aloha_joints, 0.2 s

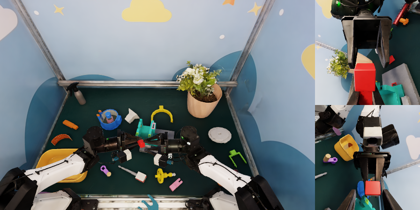R joints 32 68 29 31 -56 -67, 201 -22 234, 5 99 -8, 51 5 86, 43. L joints -32 73 29 38 47 64, 230 18 222, 18 -98 -9, -51 -2 -86, 18. Camera -117 -63 898, 63 0 -77, 0 -100 0
[-0.558, 1.271, 0.501, 0.658, 0.825, 1.124, 0.18, 0.550, 1.187, 0.504, 0.543, -0.970, -1.163, 0.45]

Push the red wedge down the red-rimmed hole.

[-0.558, 1.271, 0.501, 0.658, 0.825, 1.124, 0.00, 0.571, 1.211, 0.510, 0.585, -0.915, -1.138, 0.45]
